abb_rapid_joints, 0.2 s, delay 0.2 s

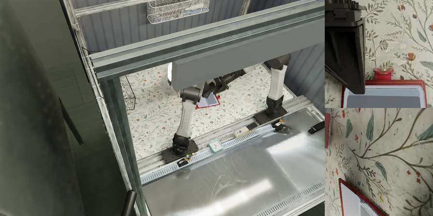R joints 15 108 45 4 -47 39, 274 -82 23, 14 80 -58, -12 -57 -81, 0. L joints -42 111 70 -26 33 51, 262 -12 30, -11 -62 -77, -99 17 0, 0. Camera -483 624 1173, 55 -24 -80, -40 -91 0
T_ROB_R: MoveAbsJ [14.9,108.0,44.8,3.7,-47.4,39.5], vmax, fine, tool0;
T_ROB_R: g_MoveTo 0.0;
T_ROB_L: MoveAbsJ [-41.6,110.6,69.7,-25.7,32.6,51.1], vmax, fine, tool0;
T_ROB_L: g_MoveTo 0.0;

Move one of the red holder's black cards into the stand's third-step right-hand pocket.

T_ROB_R: MoveAbsJ [14.9,109.2,44.8,3.2,-47.4,39.4], vmax, fine, tool0;
T_ROB_L: MoveAbsJ [-41.7,113.2,69.9,-25.7,32.6,51.0], vmax, fine, tool0;
